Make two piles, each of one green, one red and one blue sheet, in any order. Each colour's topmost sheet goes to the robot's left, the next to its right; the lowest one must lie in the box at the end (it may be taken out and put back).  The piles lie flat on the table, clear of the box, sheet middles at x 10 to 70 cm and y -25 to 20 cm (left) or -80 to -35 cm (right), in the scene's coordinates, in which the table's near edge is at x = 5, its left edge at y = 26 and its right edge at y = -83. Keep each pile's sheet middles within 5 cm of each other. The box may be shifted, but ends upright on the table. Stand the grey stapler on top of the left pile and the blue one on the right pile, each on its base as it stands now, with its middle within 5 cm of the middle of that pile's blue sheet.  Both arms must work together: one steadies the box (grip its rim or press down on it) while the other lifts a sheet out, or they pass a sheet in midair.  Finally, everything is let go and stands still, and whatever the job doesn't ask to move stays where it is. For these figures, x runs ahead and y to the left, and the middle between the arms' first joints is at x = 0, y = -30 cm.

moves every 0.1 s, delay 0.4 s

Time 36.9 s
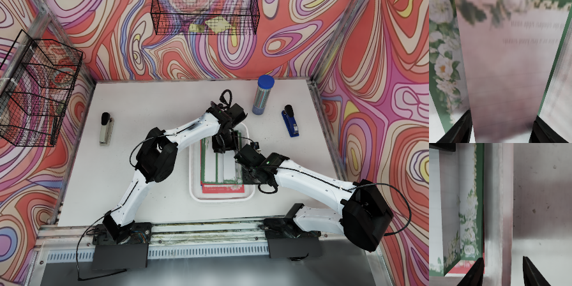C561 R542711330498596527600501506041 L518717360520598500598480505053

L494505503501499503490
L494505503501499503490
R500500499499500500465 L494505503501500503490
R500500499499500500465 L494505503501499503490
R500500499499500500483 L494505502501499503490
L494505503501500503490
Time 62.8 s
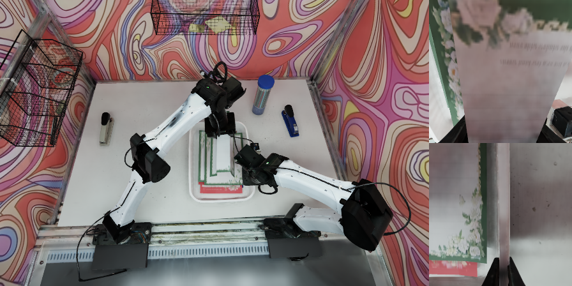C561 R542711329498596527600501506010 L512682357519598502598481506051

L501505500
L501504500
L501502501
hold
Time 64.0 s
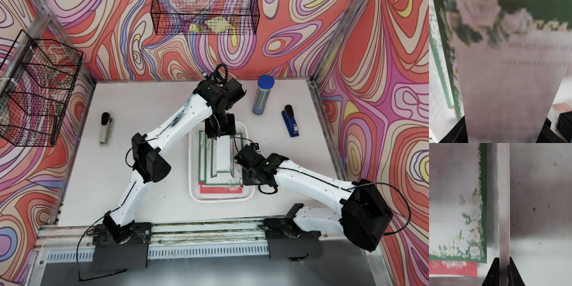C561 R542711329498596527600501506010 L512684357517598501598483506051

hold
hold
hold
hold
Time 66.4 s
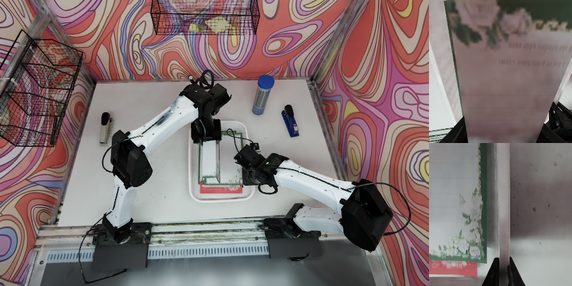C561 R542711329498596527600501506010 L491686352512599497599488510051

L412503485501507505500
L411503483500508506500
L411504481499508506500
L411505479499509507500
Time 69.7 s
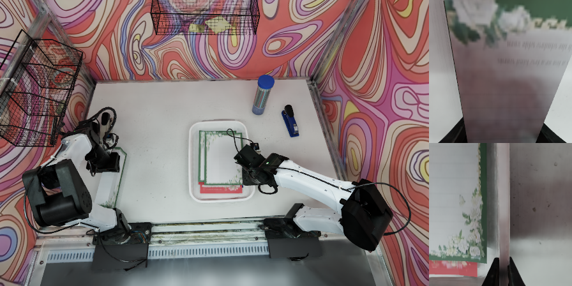C561 R542711329498596527600500506025 L402713335497600500600503506067

R498500500500501502515
hold
hold
hold
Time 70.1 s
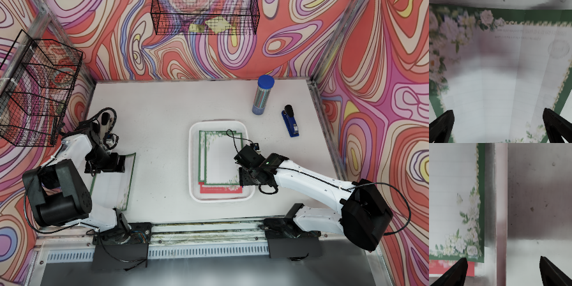C561 R542711329499596527600499507089 L402714335497600499600503506090

hold
R495490504499501502500 L504489500
R492481507498501502500 L507479500
R481466521494500505500 L522461498503499500500
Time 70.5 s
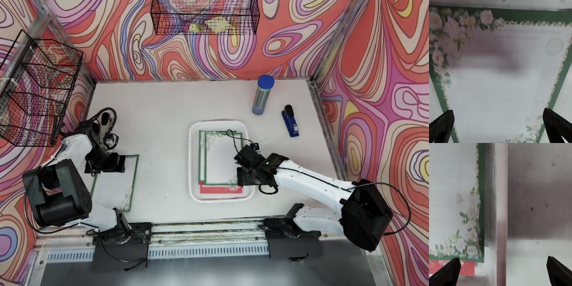C561 R542711329499596527600499507090 L402714335497600499600503506090

R472455532490500506500 L534445499506499500500
R461467545485498508500 L555452494508498500500
R454483548481496509500 L570466487508496499500
R455502545478494509500 L579485481507494498500
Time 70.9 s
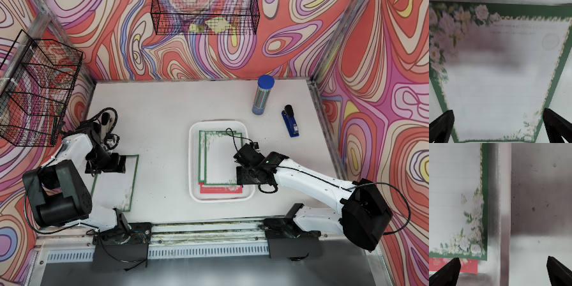C561 R540707331497597525600502506090 L405710335497600498600503505090

R456510541479494510500 L578496480507491499500
R466508528483494509500 L575501483508488499500
R473505518487495508500 L574501488510487500500
R486500505491496505500 L573500493512486499500
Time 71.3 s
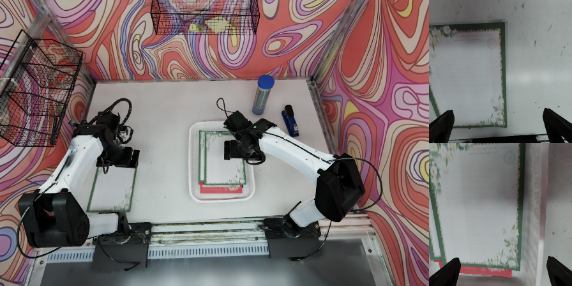C561 R525700350489599512599511503090 L428697334498599511600502497090

R493498499494497503500 L575499498514485499500
R498498496496497502500 L577496505515485498500
R499498498497498501500 L579495508515486496500
R499498500 L574499511513487496500
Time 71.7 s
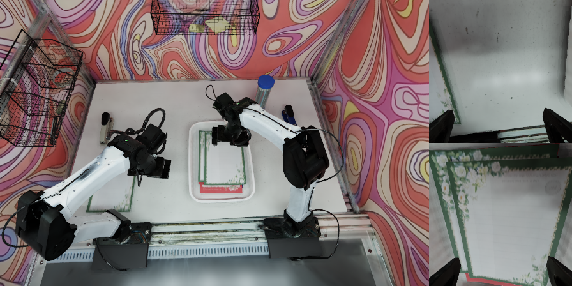C561 R515703360482598499598518503090 L455698325498599514600503494090

L568502511510489497500
L552502512508491498500
L539501511507492498500
L519497509506494498500
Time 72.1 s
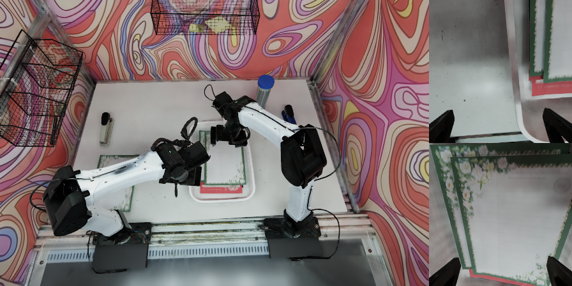C561 R515703358481598497598519504090 L481700324496597523600504498090

L508495508505495499500
L503495507504497500500
L503495507504498500500
L502495507504498500500
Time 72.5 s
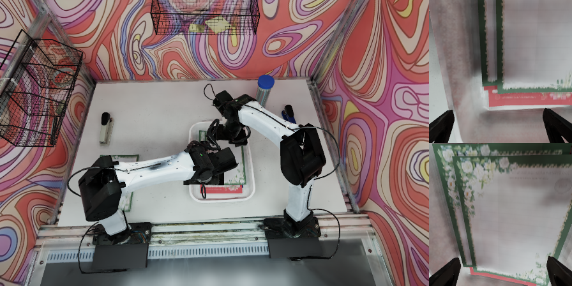C561 R515703359481598495598520505090 L495702326497596527600502504090

L501496506504498500500
L501497505503499501500
L501498503
hold
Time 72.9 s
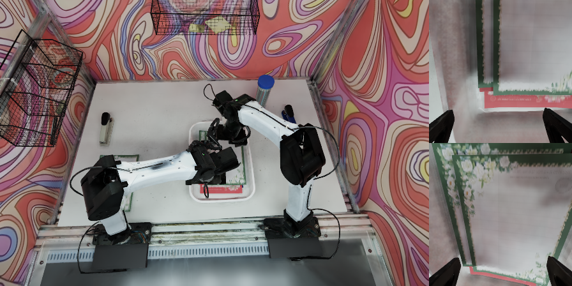C561 R514703359480598495598520505090 L496702326497596528600501506090

hold
hold
hold
hold
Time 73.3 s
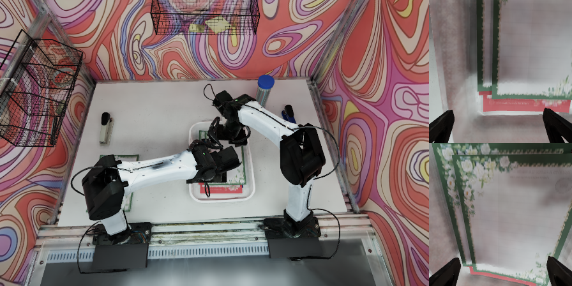C561 R514703359480598495598520505090 L496701328496595530600501507090

hold
L501511502500501500460
L501521504500501500460
L502533505499502500460
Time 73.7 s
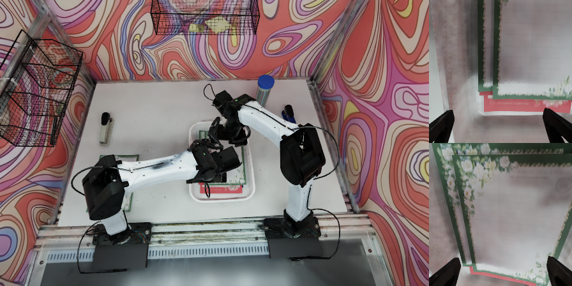C561 R514703359480598495598520505090 L496701328496595530600502507090

L501542506499503500460
L501538506500503500460
L502532505500503499478
L503523505500502498500
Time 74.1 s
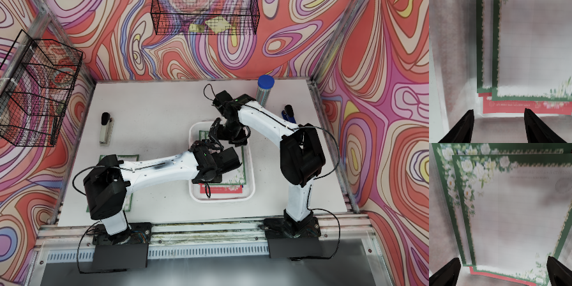C561 R514703359480598495598520505090 L496705328496595530600502507042

L502519504500502497500
L500518503
L499517502
L499515501
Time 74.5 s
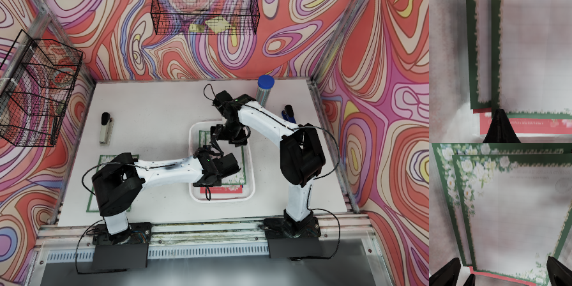C561 R514703359480598495598520505090 L496715328495595530600504505000

L498513501
L497510500
L496509499
L491509499
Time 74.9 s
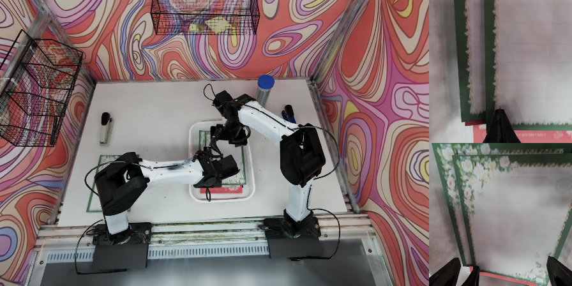C561 R514703359480598495598520505090 L497718329496595531600502505000

L486509499
L481509499
L476508498
L475508498498501503500
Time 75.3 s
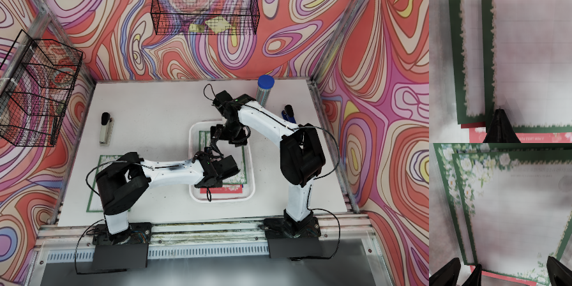C561 R514703359480598495598520505090 L498719329498595531600501505000

L476508496497501503500
L481508496497501503500
L484508495497501503500
L486507495497502503500
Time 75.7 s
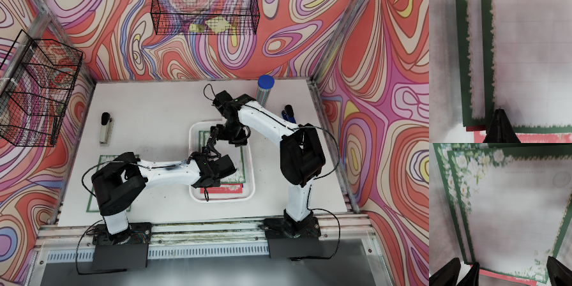C561 R514703359480598495598520505090 L495719330499594533600499505000

L487507495497502503500
L487507495497502503500
L488507495497501503500
L489507495497501503500
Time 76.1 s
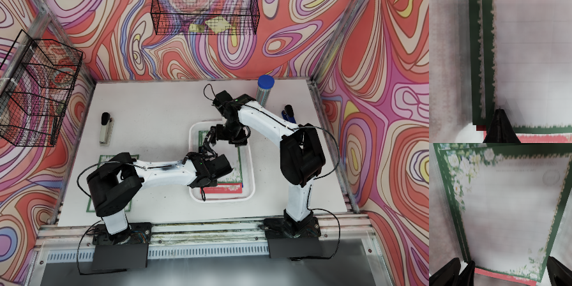C561 R514703359480598495598520505090 L493719330499594533600499505000

L493506495497501502500
L495505495497501502500
L497505496497500502500
L498504496497500501500
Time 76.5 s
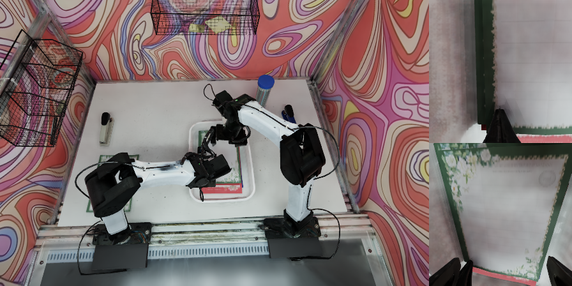C561 R514703359480598495598520505090 L491719330499594533600500505000

L499504497
L500503498
L501503498
L501503498
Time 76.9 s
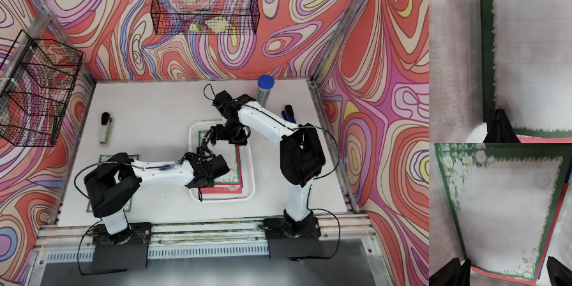C561 R514703359480598495598520505090 L490720330497595532600502504000

L501503499
L501503499
L501502499
L501502499
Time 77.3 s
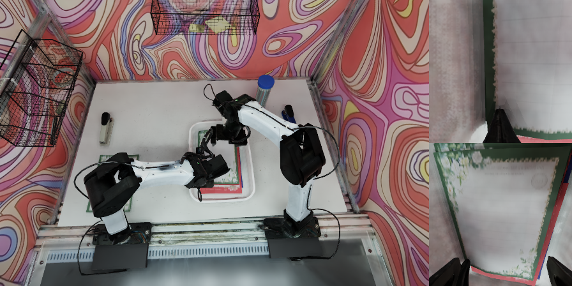C561 R514703359480598495598520505090 L490720330497595531600502504000

L501502499
L502502499
L502502499
L501502499
L502502499
L502501499
R500509501 L503501499
R499517502500501500500 L504501499
R499528503500502500500 L506501499
R499536503 L507501500
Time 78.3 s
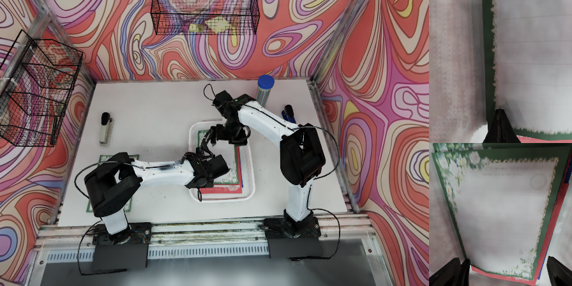C561 R514703359480598495598520505090 L490720330496595531600502504000

R500534502 L508501500
R499528503 L509500501
R499521502 L510500502501500497500
R499518502 L510496505503500496500
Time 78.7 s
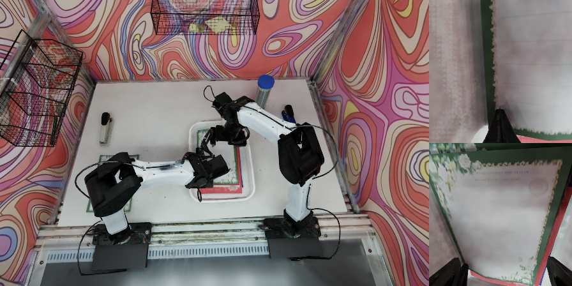C561 R514709359481598494598519504090 L489721329495595530600504504000

R500520500 L510496505503500497500
R500522499 L510496505503500497500
R501519498 L510496505503499497500
R501515498 L510496506503499496500
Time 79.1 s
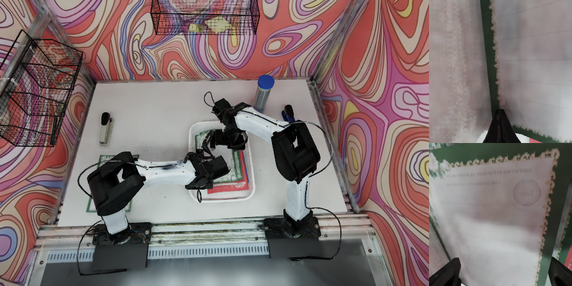C561 R514715360480598495598520504090 L488722328493596528600506504000

R501512498 L510496506504499496500
R501512498 L510496506504500496500
R501511498 L510496505503500497500
R502511498 L509496506503499496500
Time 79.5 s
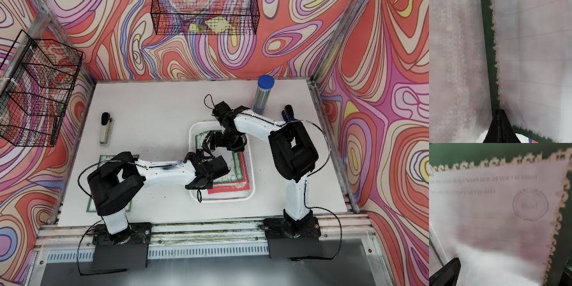C561 R514719360480598495598520503090 L488722328493596527600506504000

R502511497 L509496506504499496500
R502511497 L510496505504500496500
R502511497 L510496505503500496500
R502511497 L509496505503499496500
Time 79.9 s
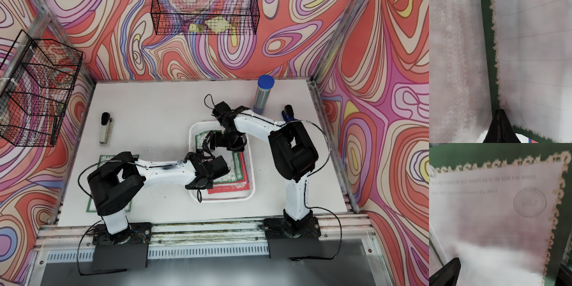C561 R514719360480598496598520503090 L488722328493596527600506504000

R502511497 L509496505504499496500
R502510497 L510496505504500496500
R502510497 L510496505503500496500
R502511497 L509496506503499496500
R502510497 L509496505504499496500
R505498497 L509498505504500496500
R508485497 L508500504504500496500
R507472497 L506502505503500496500
R506460498 L505503504503499496500
R495459498 L505505503503499497500
R484462498 L505506503503499497500
R485477496 L504506503503499497500
R488491493 L504506503503499497500
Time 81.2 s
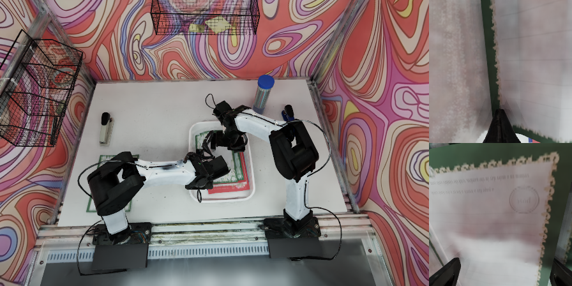C561 R515717360481598494598519501090 L488722328493596528600506503000

R495505493 L505506503503499496500
R499512495 L505506503503499497500
R501517495 L506506503503499497500
R500520496 L506506503503499497500
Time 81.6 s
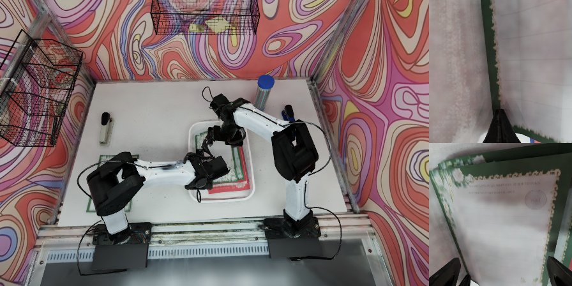C561 R511710361479598496598521503090 L488722328494596528600506503000

R499519497 L506506503503499497500
R498517498 L506506503503498497500
R498516498 L506506503503499497500
R498517498 L505506503503498497500
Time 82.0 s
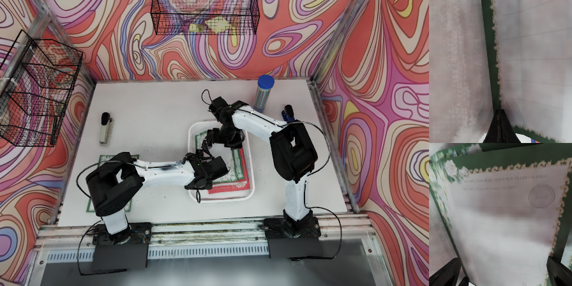C561 R511714360480598495598520502090 L488722328494596528600506503000

R499516497 L504506503502498498500
R499514496 L502508502
R499513496 L502508502
R499512496 L502507502
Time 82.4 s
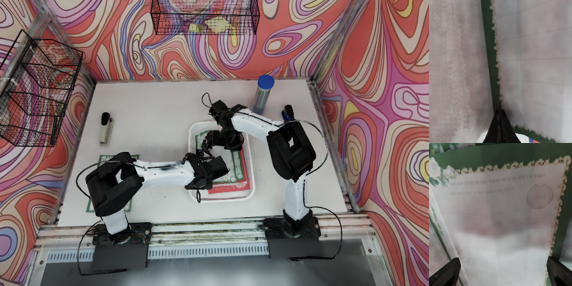C561 R511718361480598496598520502090 L489722328496596528600504502000

R499512495 L502507502502498499500
R499512495 L502507502502499499500
R499512495 L502507502502499499500
R499512495 L502507502502498499500
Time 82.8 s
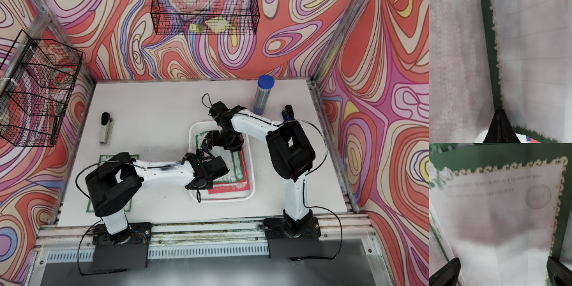C561 R511719361480598497598520502090 L489722328496596528600504502000

R499512495 L502507502503498499500
R499512495 L502507502503498499500
R499512495 L502507502502498499500
R499512495 L502507503502498499500
R500512495 L502507502502498499500
R499512495 L502507502502498499500
R499512495 L502507502502498499500
R495511495 L502507502502498499500
R490510495 L502507502502499499500
R481509494499498498500 L502507502502498499500
R472508494498497498500 L502507502502498499500
R466508493498496496500 L502507502503498499500
R466509491497496493500 L502507502503499499500
R480509490496498493500 L502507502502498499500
R493509489496499495500 L502507503502498499500
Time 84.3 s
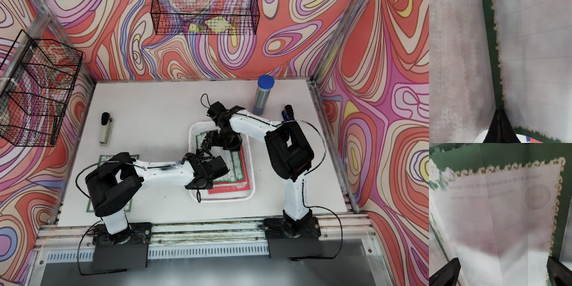C561 R508718361482598498598518503090 L489722328496596528600504502000

R503509490496501496500 L502507502502498499500
R504508491496501497500 L502507502
R504508491496501497500 L502507502502498499500
R504508492496501497500 L502507502502498499500
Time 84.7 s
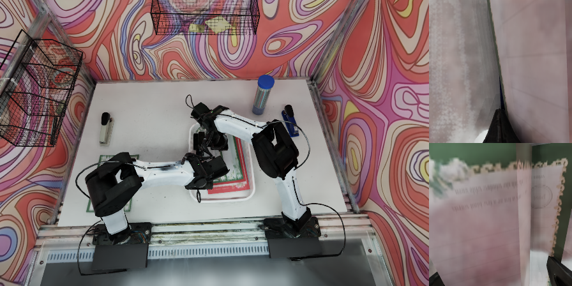C561 R498719361485599499599515508090 L489722328496596528600504502000

R504508492496500497500 L502507502
R504508492497500497500 L502507502502498499500
R504507493497500498500 L502507502502498499500
R503507493497500498500 L502507502502498499500
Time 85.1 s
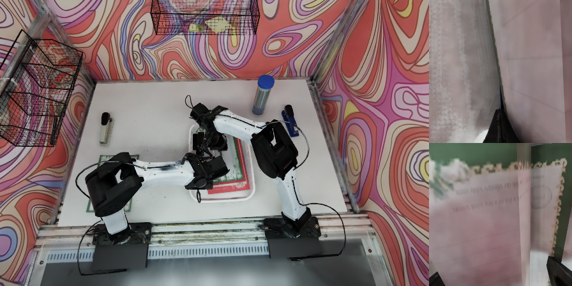C561 R498719361485599499599515507090 L489722328496596528600504502000

R503507493497499498500 L502507502503498499500
R503507494497499498500 L502507502503498499500
R503507494497499498500 L502507502502498499500
R502506494497499498500 L502507503502498499500
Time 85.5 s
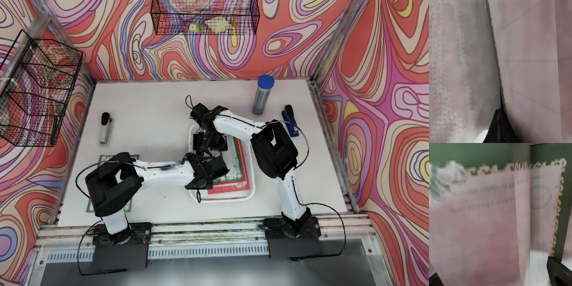C561 R498719361485599498599515506090 L489722328496596528600504502000

R502507494497499498500 L502507503502498499500
R502506494 L502507502502498499500
R502506495 L502507502502498499500
R502506495 L502507502502498499500
R502506495 L502507502502498499500
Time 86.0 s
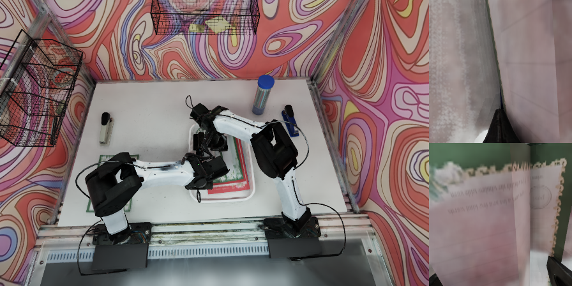C561 R498719361486599498599514506090 L489722328496596528600504502000

R502506495 L502507502502498499500
R502506495 L502507502502498499500
R502506495 L502507502502498499500
R501506495 L502507502503498499500
R501506495 L502507502503498499500
R501506495 L502507503502498499500
R501506495 L502507503502498499500
R501506495498499499460 L502507502502498499500
R501506495498499499460 L502507502
R500505496499499499473 L502507502502498499500
R500505498499499500492 L502507502502498499500
R499505498499499500494 L502507502502498499500
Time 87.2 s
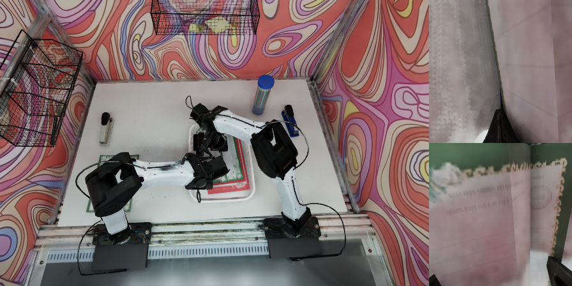C561 R499719360487599497599514506072 L489722328496596528600504502000

R499505498499499500495 L502507502502498499500
R499505498499499500495 L502507502502498499500
R499505498499499500504 L502507502502498499500
R499505498 L502507502503498499500
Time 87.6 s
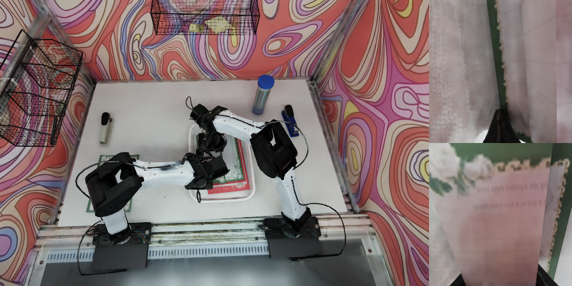C561 R499719360488599496599513506051 L489722328496596528600504502000

R499505498 L502507502503498499500
R499505498 L502507502502498499500
R499505498 L502498500502498499500
R499505498 L502489497502498499500
R499495498 L502470491502498499500
R499485498 L503451486503498498500
R499467498 L506433485504498496500
R498449499 L510419489506497494500
R502432500502499503500 L508428494507497494500
R508423500503500504500 L503443496506497496500
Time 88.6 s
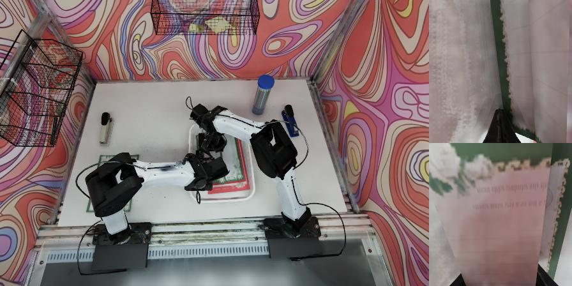C561 R500719359488599495599512506050 L487721324492597525600508502000

R519420496503500504500 L498463499505497498500
R525414495505499505500 L499472503506497497500
R524422498506499506500 L504475506507497495500
R520433498506498506500 L507475508508498493500
